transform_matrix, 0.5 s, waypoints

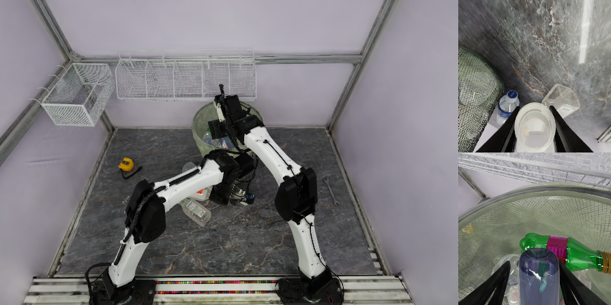R 528 -8 236, 66 36 -66, 42 -91 -7, 71. L 293 -8 104, 15 13 -98, -95 30 -11, 39. Camera -121 -40 885, 62 0 -78, -1 -100 0
right matrix: 0.618 0.419 0.665 0.528 0.230 -0.905 0.358 -0.008 0.752 -0.068 -0.656 0.236; gripper: 0.071
left matrix: -0.283 -0.947 0.155 0.293 -0.944 0.304 0.132 -0.008 -0.172 -0.109 -0.979 0.104; gripper: 0.039

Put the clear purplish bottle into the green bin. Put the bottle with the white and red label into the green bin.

right matrix: 0.697 0.405 0.592 0.434 0.255 -0.911 0.323 -0.064 0.670 -0.074 -0.738 0.325; gripper: 0.072
left matrix: -0.283 -0.946 0.156 0.293 -0.944 0.303 0.131 -0.008 -0.171 -0.110 -0.979 0.105; gripper: 0.035
